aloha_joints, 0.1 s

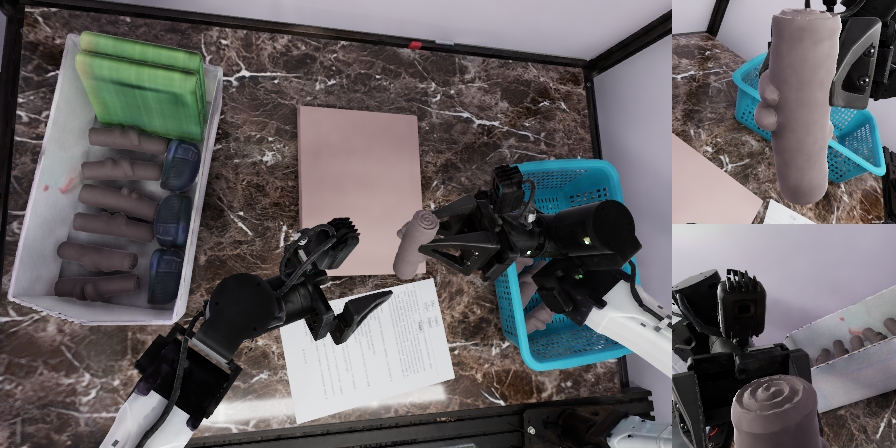R joints 37 109 68 41 -56 30, 339 -8 260, 0 100 1, 87 0 -50, 33. L joints -37 87 47 29 35 -21, 298 58 222, 30 -94 -18, -81 -35 48, 80. Camera 289 202 702, 13 -22 -97, -2 -98 22
[-0.645, 1.526, 0.823, 0.508, 0.607, -0.370, 0.83, 0.638, 1.895, 1.193, 0.715, -0.985, 0.525, 0.34]

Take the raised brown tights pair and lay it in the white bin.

[-0.699, 1.599, 0.854, 0.603, 0.536, -0.405, 0.83, 0.638, 1.895, 1.193, 0.715, -0.985, 0.525, 0.00]
